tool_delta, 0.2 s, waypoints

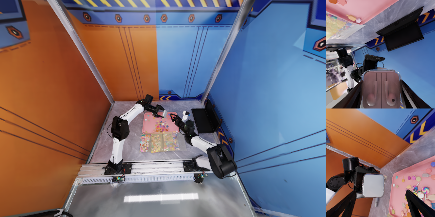R 84 670 479, -58 4 82, 41 88 24, 86. L 5 676 513, 90 40 -16, 31 -35 88, 59. Camera 892, 0 76 65, 100 0 0

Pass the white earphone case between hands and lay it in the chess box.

R485493500505507504501 L500500500500500500493
